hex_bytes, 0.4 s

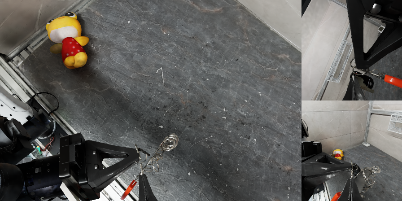R -9 378 -27, -23 19 96, 97 0 23, 1. L -33 384 13, 97 0 24, 10 91 -41, 2. Camera 750, 0 97 26, 100 0 0

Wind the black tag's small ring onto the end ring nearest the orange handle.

800800800800800800FFF8007FE806800800800FFF
